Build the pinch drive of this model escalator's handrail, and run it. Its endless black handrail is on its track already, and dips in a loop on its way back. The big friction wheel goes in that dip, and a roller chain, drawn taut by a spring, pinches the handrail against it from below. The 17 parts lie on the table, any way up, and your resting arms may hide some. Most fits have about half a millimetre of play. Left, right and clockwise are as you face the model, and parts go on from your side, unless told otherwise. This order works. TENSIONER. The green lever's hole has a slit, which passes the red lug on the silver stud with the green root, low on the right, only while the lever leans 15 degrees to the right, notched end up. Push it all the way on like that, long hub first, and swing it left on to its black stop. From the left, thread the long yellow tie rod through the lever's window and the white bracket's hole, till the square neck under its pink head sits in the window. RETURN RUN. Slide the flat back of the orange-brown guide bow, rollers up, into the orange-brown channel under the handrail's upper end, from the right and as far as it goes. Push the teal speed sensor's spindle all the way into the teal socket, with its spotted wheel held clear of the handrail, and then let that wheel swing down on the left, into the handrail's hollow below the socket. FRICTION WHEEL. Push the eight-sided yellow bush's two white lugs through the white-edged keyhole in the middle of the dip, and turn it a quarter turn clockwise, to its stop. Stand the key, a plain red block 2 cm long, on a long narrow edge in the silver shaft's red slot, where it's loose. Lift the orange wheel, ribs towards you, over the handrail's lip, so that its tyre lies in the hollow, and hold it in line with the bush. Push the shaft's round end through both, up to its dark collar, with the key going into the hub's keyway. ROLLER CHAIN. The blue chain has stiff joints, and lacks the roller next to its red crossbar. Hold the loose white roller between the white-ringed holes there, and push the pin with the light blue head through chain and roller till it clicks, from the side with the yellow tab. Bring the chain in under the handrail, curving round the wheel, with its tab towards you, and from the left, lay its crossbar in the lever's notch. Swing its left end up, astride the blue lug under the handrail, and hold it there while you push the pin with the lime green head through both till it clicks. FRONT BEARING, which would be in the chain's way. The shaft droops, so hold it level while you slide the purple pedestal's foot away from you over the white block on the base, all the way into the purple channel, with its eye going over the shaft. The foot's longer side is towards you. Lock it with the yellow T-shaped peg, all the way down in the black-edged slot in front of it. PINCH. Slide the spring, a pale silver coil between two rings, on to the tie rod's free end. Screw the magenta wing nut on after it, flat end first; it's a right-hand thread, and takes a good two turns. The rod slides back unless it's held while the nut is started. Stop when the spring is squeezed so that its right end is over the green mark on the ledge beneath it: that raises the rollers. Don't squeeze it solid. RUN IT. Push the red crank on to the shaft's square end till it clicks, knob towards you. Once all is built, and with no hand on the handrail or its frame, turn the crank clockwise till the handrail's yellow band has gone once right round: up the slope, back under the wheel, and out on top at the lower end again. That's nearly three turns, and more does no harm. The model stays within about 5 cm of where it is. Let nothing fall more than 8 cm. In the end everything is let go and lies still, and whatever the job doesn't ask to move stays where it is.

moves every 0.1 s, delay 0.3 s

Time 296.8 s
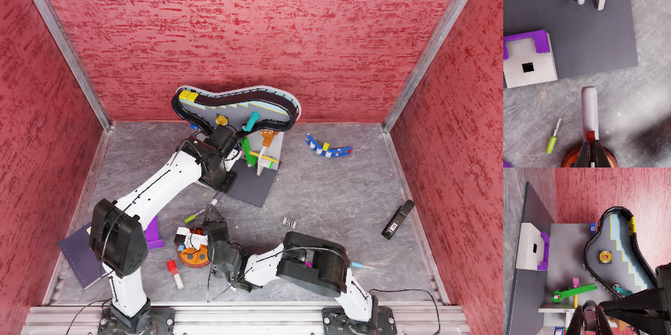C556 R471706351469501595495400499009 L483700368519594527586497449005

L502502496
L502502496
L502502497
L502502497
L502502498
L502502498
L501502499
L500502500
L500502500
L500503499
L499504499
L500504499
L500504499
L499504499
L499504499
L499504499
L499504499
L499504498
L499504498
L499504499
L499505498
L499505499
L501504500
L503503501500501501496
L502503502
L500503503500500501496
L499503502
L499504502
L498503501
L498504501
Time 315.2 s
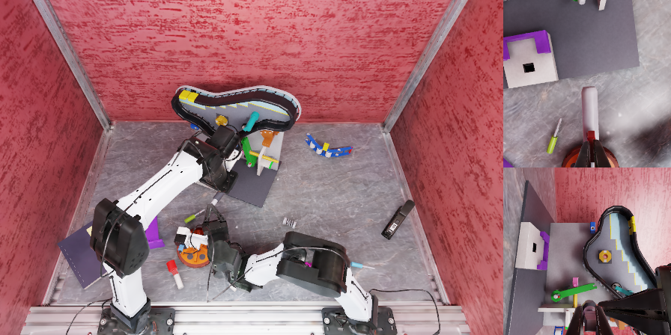C556 R471706352470501595495400499009 L484701368518594527586499449005

L503503500
L503503500
L502503502
L501503504
L500503504
L501503504
L501504502
L500504501
L500505501
L500505501
L500505501
L500505501
L500505501
L500505501
L500505501
L500505501
L500505501
L500505501
L501503500
L502501500
L502499499
L503498499
L503496499
L503494500
L502494500
R500503500 L502493501
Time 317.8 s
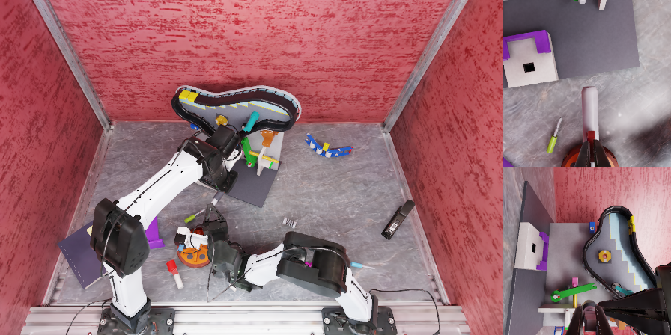C556 R471705352469500595496400499009 L484700368518595527586498449005

R500504500 L501494500
R500504501 L501495498
R501504501 L501495499
R501504501 L501495499
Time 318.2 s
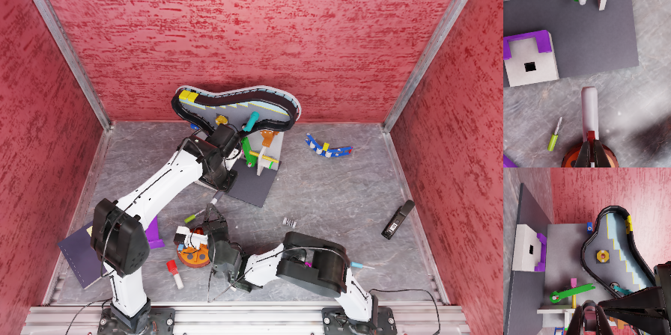C556 R471705351469499595498400498009 L483699368517595527586499449005

R501504501 L501495499
R501504501 L501495499
R501504501 L501495499
R501504501 L501495499
R501504501 L501495499
R501504501 L502495499
